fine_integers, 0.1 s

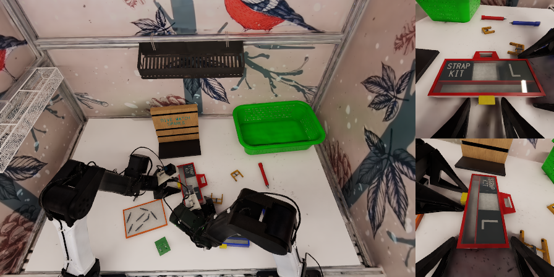R 273 -1 18, 82 14 -56, 23 -97 10, 89. L 348 69 20, 20 -81 -55, -97 -23 0, 49. Camera -116 -58 876, 63 0 -77, -2 -100 -1
27324,-140,1768,-27278,-3962,-14601,8860,34762,6854,1977,18363,-14499,9985,4874

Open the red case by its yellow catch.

27324,-140,1768,-27278,-3962,-14601,8271,34673,6858,1896,18325,-14500,9859,4289
